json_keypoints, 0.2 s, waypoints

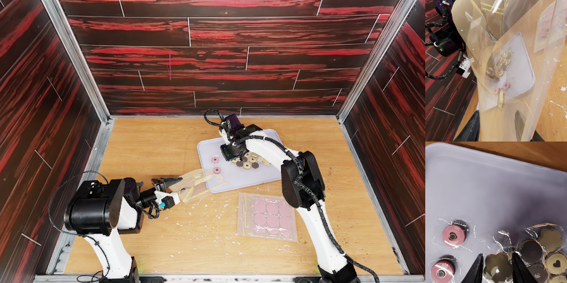R 491 -21 42, 35 16 -92, 44 -90 1, 29. L 310 166 107, 48 -87 -10, -60 -25 -76, 37. Camera -126 52 899, 63 0 -78, 0 -100 0
{"right": {"points": [448.3, -39.9, 153.0, 479.9, 1.7, 42.2, 501.5, -42.7, 42.7]}, "left": {"points": [253.0, 270.6, 118.2, 293.4, 158.8, 85.3, 327.6, 172.9, 128.2]}}

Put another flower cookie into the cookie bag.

{"right": {"points": [366.7, -75.8, 225.5, 401.6, -29.8, 117.8, 422.5, -71.2, 116.8]}, "left": {"points": [252.9, 270.5, 118.4, 294.4, 159.2, 87.2, 326.0, 172.2, 126.8]}}
